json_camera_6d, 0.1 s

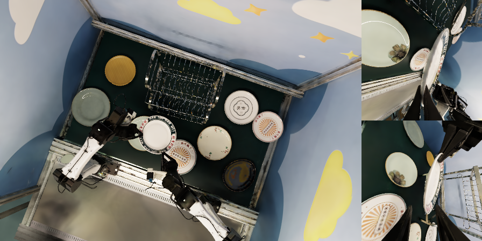R -83 180 1228, -41 -71 57, 14 -66 -73, 45. L -199 70 1228, 65 20 73, 76 -18 -62, 6. Camera 1457, 0 -7 -100
{"right": {"position": [-0.083, 0.180, 1.228], "rotation": [-0.902, 0.218, -0.373, 0.142, -0.665, -0.733], "gripper": 0.045}, "left": {"position": [-0.199, 0.070, 1.228], "rotation": [-0.002, -0.963, 0.268, 0.762, -0.175, -0.623], "gripper": 0.006}}

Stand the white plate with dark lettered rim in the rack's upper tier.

{"right": {"position": [-0.095, 0.164, 1.244], "rotation": [-0.888, 0.212, -0.407, 0.174, -0.665, -0.726], "gripper": 0.045}, "left": {"position": [-0.196, 0.070, 1.219], "rotation": [0.013, -0.966, 0.259, 0.740, -0.165, -0.652], "gripper": 0.000}}
